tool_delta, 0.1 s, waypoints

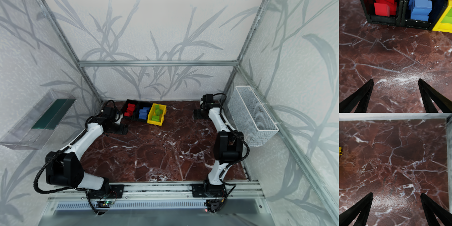R 237 733 568, 0 89 45, 100 -1 1, 90. L -333 746 457, 5 92 38, 99 -1 -10, 90. Camera 881, 0 77 63, 100 0 0

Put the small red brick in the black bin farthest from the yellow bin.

R501500500500500500501 L494499506501496500501
